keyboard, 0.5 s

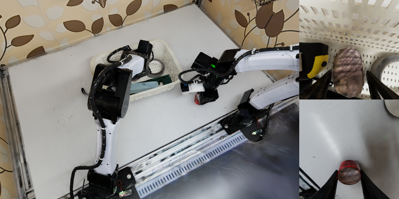R 220 787 473, -17 99 0, -3 -1 100, 49. L -77 786 602, -23 87 45, 88 -1 47, 76. Camera 811, 0 86 51, 100 0 0

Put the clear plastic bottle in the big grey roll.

R> a7 r70 w12 i6 e1 j10 x17 L> a11 r77 s21
